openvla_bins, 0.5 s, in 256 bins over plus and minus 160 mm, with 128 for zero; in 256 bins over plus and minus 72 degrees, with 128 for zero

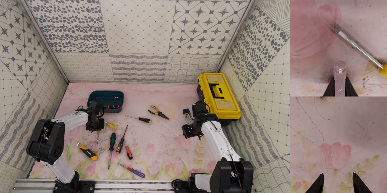R 244 204 853, -7 44 90, 97 -19 17, 50. L -298 202 971, -4 45 89, 100 -6 7, 17. Camera 902, 1 -63 -78

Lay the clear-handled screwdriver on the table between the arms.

128 128 128 128 128 128 138 131 89 87 130 129 128 4
